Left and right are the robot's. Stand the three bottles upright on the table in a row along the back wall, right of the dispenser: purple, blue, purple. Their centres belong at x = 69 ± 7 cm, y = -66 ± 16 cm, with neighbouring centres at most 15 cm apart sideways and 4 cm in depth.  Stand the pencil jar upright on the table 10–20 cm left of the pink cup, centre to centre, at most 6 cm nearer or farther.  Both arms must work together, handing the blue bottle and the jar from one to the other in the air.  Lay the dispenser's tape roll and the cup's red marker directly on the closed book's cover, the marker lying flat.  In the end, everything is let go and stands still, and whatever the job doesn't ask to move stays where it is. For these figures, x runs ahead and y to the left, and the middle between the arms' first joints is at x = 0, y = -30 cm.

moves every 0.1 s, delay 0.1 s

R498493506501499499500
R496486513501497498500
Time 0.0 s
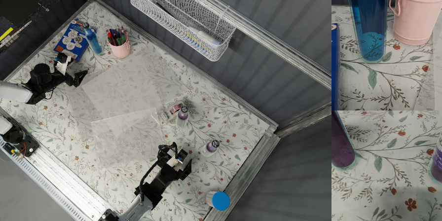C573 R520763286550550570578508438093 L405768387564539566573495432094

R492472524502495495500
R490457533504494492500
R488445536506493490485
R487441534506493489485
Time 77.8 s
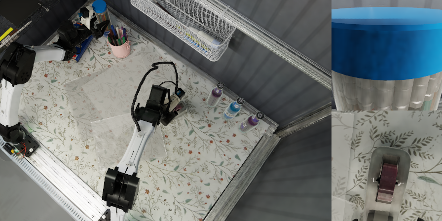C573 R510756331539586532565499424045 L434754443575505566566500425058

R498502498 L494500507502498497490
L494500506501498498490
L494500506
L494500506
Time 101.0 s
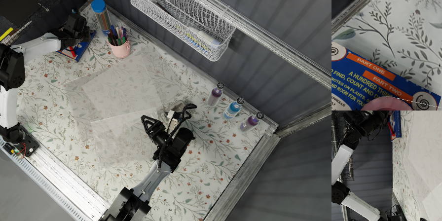C573 R484743317434519572513598486050 L401776438501574568600499500047

hold
hold
hold
hold
L501500500500500500524
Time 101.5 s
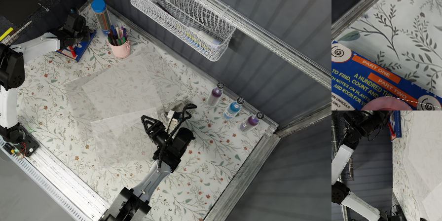C573 R484743317434519572513598486050 L400776438501573568600499501047

L501500500500500500524
L501500500500500500522
hold
hold
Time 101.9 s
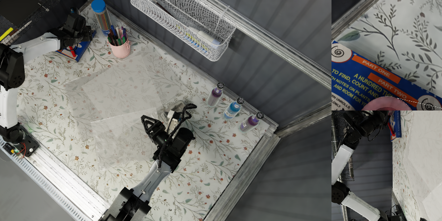C573 R484743317434519572513598486050 L400776438501573568600499501070

hold
L501490493
L502479487
L508465474
L511451463
L515449465
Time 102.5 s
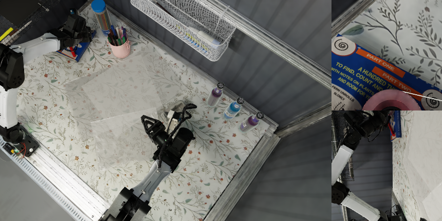C573 R484743317434519572513598486050 L400775436499575567600500502070

L514456474503501499500
L505473482
L500487485
L499488485
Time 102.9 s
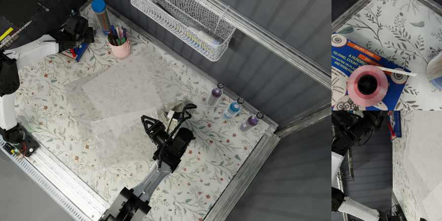C573 R484743317434519572513598486050 L406765429501573569600498500070

L501485486
L502483487
L502483488
L501482491
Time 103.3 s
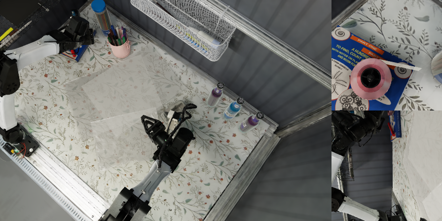C573 R484743317434519572513598486050 L406766428499574568600500502070

L499482492
L499482493
L499481493
L500483494
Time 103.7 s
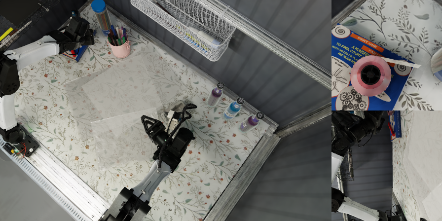C573 R484743317434519572513598486050 L406765427499574568600500502070

L501488496
L500498497
L499505498
L499506499
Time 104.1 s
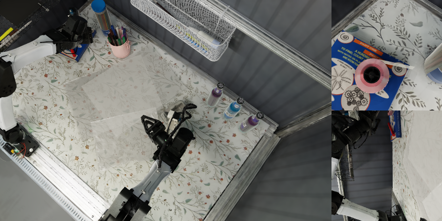C573 R484743317434519572513598486050 L406760426500572569600499501070

L500503500
L501502501
L501502501
L501502501
L501502501
L501502501
L501502501
L501502501
L501502501
L501502501
L501502501
L501502501
L501502501
L501502501
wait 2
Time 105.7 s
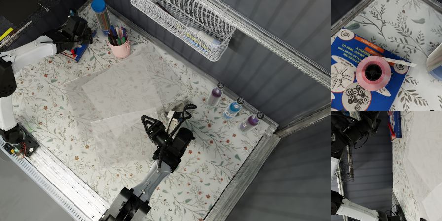C573 R484743317434519572513598486050 L406761425500573568600499501070

hold
L501498501
L501498501
L501498501
hold
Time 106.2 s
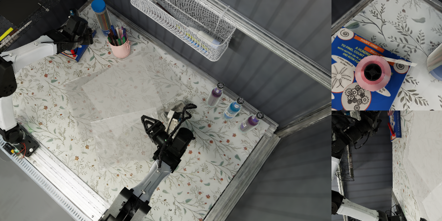C573 R484743317434519572513598486050 L406762425500573568600499501070

hold
hold
hold
hold
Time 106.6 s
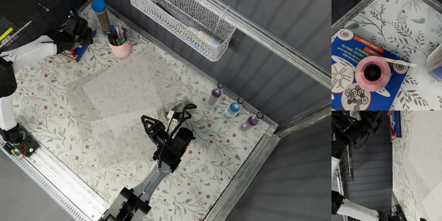C573 R484743317434519572513598486050 L406762425500573568600499501070

hold
hold
hold
hold
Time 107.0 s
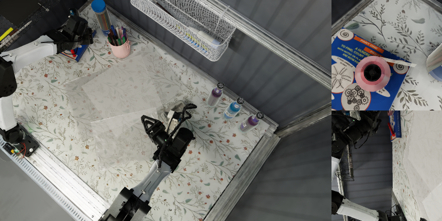C573 R484743317434519572513598486050 L406761425500573568600499501070

hold
hold
hold
hold
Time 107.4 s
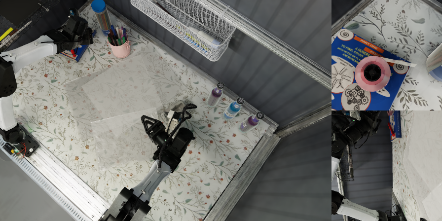C573 R484743317434519572513598486050 L406761425500573568600499501070

done
